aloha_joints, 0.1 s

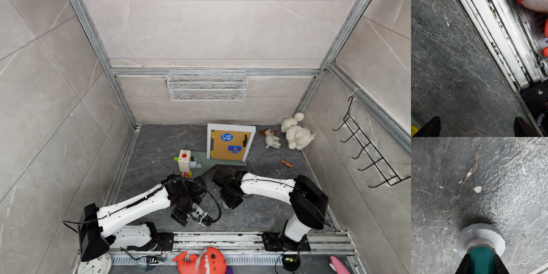R joints 56 98 60 -50 -2 110, 165 -55 49, 0 5 -100, -81 -58 -3, 23. L joints -59 69 57 -74 5 65, 88 128 144, -4 -11 -99, -84 55 -2, 71. Camera -120 63 901, 64 0 -77, 0 -100 0
[-1.025, 1.211, 1.002, -1.299, 0.080, 1.127, 0.77, 0.979, 1.708, 1.055, -0.873, -0.031, 1.922, 0.25]

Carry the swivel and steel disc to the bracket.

[-0.869, 1.187, 1.043, -1.268, 0.282, 1.174, 0.77, 0.958, 1.579, 1.032, -0.847, -0.110, 1.741, 0.00]
